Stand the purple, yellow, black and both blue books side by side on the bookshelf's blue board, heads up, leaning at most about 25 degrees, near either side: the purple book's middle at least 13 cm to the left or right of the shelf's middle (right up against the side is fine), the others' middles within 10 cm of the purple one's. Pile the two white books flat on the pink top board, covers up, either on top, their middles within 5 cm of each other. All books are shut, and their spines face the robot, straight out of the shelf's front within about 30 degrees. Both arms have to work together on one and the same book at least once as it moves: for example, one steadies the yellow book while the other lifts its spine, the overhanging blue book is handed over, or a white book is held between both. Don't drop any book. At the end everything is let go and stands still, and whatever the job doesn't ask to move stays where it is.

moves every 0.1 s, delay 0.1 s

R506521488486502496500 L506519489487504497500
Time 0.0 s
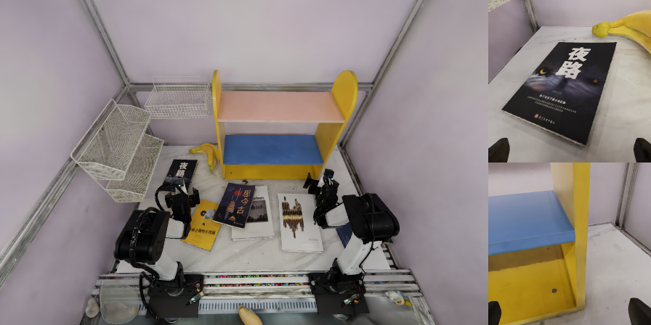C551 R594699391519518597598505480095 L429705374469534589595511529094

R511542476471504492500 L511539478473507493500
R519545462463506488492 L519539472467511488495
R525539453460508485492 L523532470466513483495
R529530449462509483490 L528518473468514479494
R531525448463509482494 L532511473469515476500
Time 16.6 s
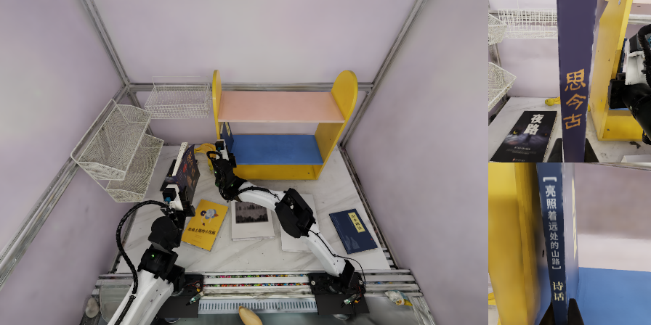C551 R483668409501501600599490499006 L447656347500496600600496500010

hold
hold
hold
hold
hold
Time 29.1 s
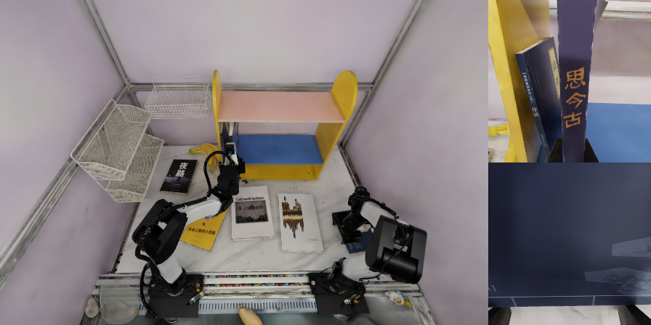C551 R608725328494600498512499401079 L489657396498497600600496502010

R543502512500507494500 L501508531501504497492
R545502511500505494500 L499509526501503497492
R544502508500503493500 L499509518501503497492
R543502507500501494500 L500507513502502497492
R543502507500500493500 L503506507503502498492
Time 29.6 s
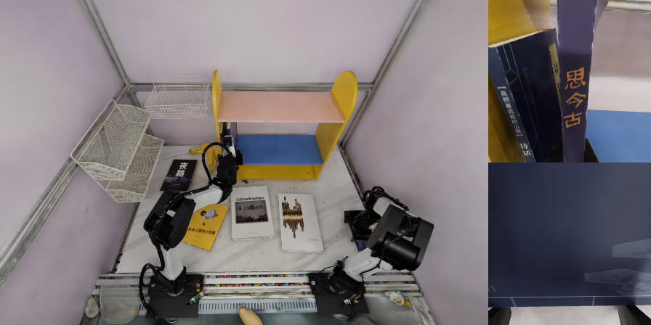C551 R621725331493600498502499400079 L487661408498498600600494502010

R543502507500499494500 L504506504503502498492
R533502507500499493500 L504506502
R524502506500499494500 L503507501501502499492
R515502505500498494500 L503507501
R514502505500499494500 L503507500
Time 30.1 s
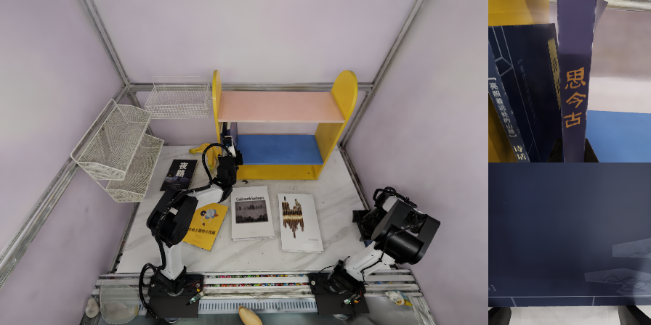C551 R629725331493600499501499400079 L487662409499497600600493501010

R514502505500499495500 L503507500
R514502505500499495500 L502507500
R513502505500499495500 L502507500
R513502505500499495500 L503507500
R513502505500499495500 L502507500
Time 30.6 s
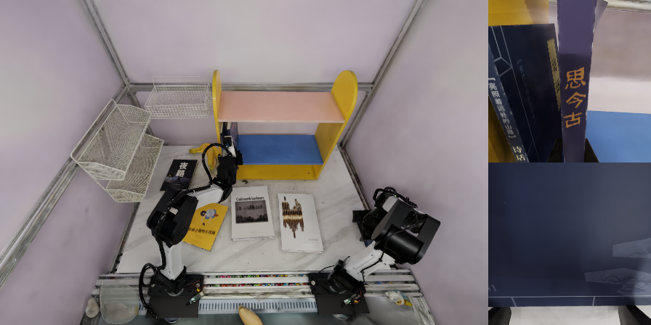C551 R629725331494600499502499400079 L487662409499497600600492500010

R512502505500500495500 L502507499
R509502503500501496500 L501507499
R507502503500501497500 L501507499
R507502503500501497500 L501507499
R507502503500501497500 L501507500
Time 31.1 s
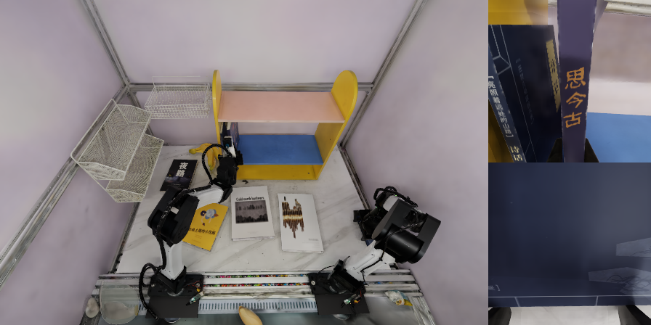C551 R631725332495600498503499400079 L488662409500495600600491500010

R507502503500501497500 L501507500497500502492
R507502503500501497500 L501507500497500502492
R507502503500501497500 L500507500497500502492
R507502503500501497500 L501506500
R507502503500501497500 L501506500
R507502503500501497500 L501506500
R507502503500501497500 L500506500
R507502502500501497500 L500506500
R507502503500501497500 L500506500
R507502503500501497500 L500506500
R507502503500501497500 L500506500
R507502503500501497500 L500506500
R507502503500501497500 L500506500
R504495499498499497500 L500506500
R500488496497496496500 L500505500
R509483498494483491489 L500505500498500501514
R518479502492471486489 L499504500499500501514
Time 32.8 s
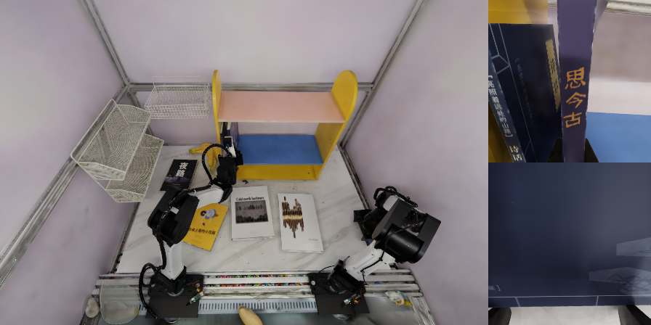C551 R631725331496600497505497400077 L488662409500495600600491499010

R531478508490457480478 L499504500499500501511
R541479514490448475484 L499492500504500498500
R542482514488444474476 L500484500507500496500
R539483514485442475484 L500484500507500496500
R537482514484442475476 L500484500507500496500
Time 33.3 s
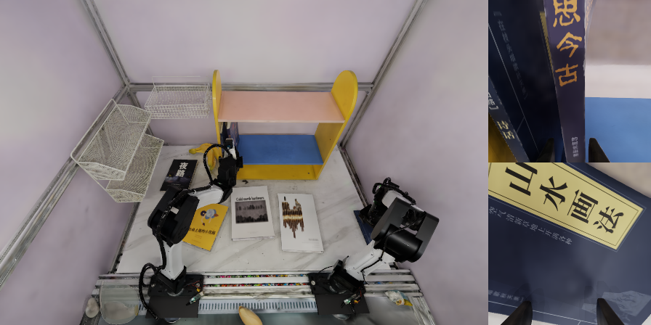C551 R644720334523597491551480416043 L488668409501503600600495500022

R535481513483442474484 L500486500506500497500
R529483508482445476479 L499488494505499497500
R525482507483449478487 L498490488504499498500
R521487506486457482489 L497492476502498499500
R517492503488465485495 L496489466502498499500
